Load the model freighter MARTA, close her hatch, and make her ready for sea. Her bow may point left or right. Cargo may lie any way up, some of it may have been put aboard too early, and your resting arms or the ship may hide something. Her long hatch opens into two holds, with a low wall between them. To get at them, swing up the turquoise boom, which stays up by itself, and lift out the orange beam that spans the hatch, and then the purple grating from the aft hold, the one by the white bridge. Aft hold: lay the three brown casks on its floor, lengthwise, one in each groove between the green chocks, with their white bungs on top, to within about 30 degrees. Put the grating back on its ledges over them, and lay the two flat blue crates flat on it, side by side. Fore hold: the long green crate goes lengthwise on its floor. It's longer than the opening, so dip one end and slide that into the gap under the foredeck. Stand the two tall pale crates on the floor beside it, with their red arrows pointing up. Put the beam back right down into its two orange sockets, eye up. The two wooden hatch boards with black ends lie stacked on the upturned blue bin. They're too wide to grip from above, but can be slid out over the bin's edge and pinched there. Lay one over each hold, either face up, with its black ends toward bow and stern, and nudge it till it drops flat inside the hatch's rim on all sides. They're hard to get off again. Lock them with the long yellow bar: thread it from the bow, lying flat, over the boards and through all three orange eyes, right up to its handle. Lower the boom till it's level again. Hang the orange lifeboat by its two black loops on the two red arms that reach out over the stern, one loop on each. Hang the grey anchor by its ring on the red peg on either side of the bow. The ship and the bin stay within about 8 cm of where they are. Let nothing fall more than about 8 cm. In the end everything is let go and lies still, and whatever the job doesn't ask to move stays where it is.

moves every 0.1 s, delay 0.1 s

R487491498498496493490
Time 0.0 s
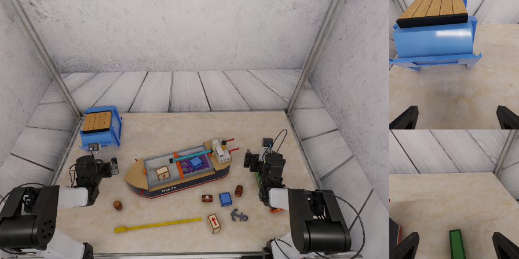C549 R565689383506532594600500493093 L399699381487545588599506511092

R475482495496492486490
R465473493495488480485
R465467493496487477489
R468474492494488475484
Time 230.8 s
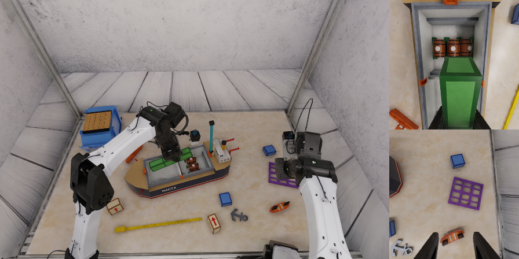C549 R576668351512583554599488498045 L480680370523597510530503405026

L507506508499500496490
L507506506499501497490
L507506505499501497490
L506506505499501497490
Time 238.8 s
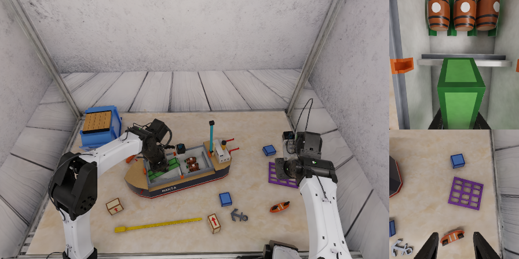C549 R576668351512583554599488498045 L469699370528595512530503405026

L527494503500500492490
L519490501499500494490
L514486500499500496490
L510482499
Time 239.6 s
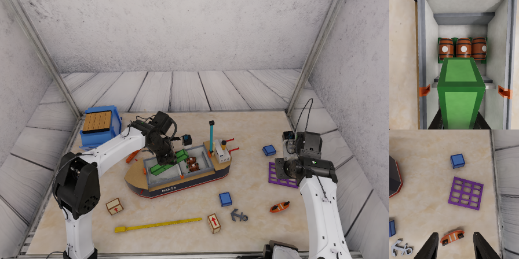C549 R576668351512583554599488498045 L477689373536592515529504405026

L505489493494499508490
L502491492494499509490
L500490492494498510490
L498492492494498510490
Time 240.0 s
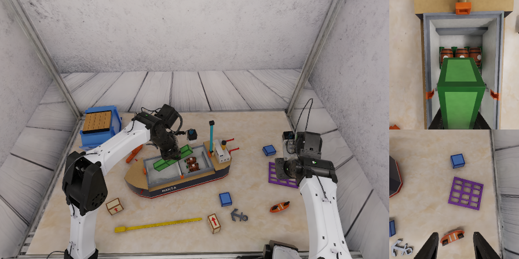C549 R576668351512583554599488498045 L481683374533593513529504404026

L498495492495498509490
L495501491495498508490
L494504490495498507490
L494506492496499506490
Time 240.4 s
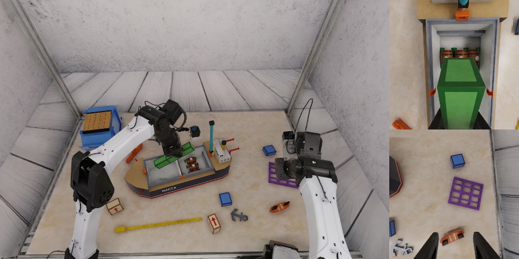C549 R576668351512583554599488498045 L482680374529595512529503404026

L496505494497499505490
L497504495498499504490
L497503496498499503490
L498503496499499503490
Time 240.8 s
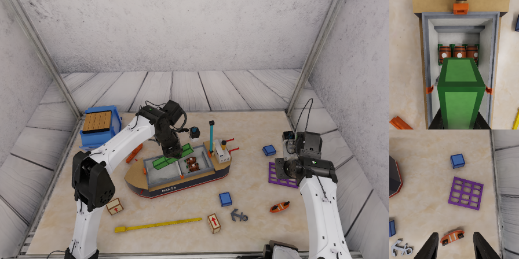C549 R576668351512583554599488498045 L481681373527596510529502404026

L498502497
L499501499
hold
hold
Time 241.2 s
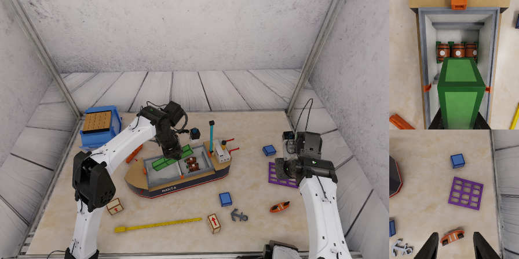C549 R576668351512583554599488498045 L480681372525596510530502405026

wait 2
L499508501501501499490
L497516503
L494523501
L493521501
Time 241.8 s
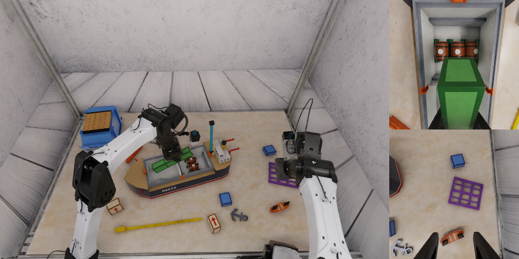C549 R576668351512583554599488498045 L480688371523597507530500405026

L494517501503501497490
L494511503505501496490
L495503504506501496490
L496499505506502496490
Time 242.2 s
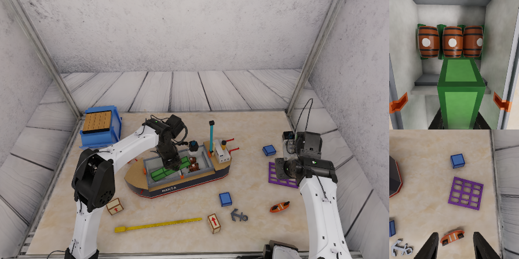C549 R576668351512583554599488498045 L477698369521598504530497405026

L497495505505502496490
L497496504504502497490
L497496504504501497490
L497496504503501497490
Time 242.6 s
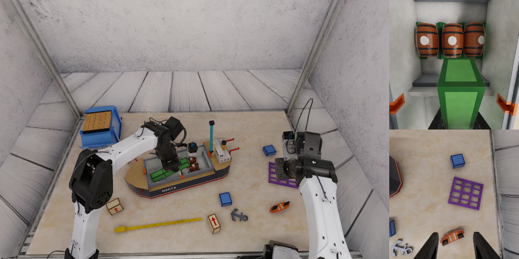C549 R576668351512583554599488498045 L477699369522597505529499404026

L494497504503501498490
L491498503503501499490
L486500501502501501490
L482501500501501502490
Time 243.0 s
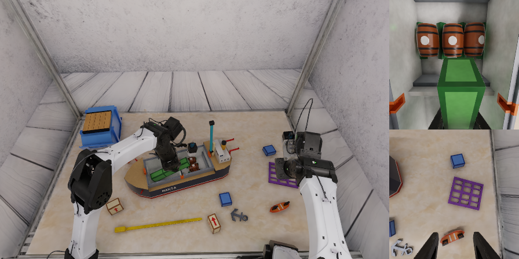C549 R576668351512583554599488498045 L477699369523597506529499404026

L478503498501501504490
L474504496500501505490
L472505493499501506490
L472505493499501507490
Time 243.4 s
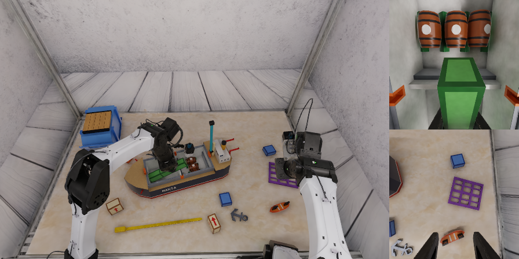C549 R576668351512583554599488498045 L473700369521598506529500404026

L474505493499501506490
L476504492499501506490
L477504492499501506490
L478504492498501507490
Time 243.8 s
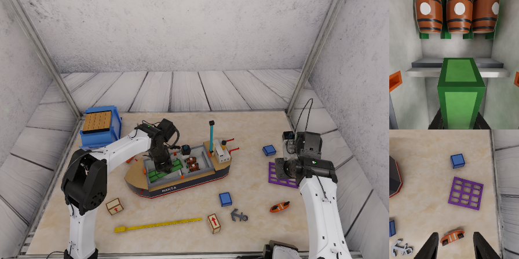C549 R576668351512583554599488498045 L469701368518598506530500405026

L479505492498501508490
L480507492497501510490
L479510491496500513490
L477512490495500515490
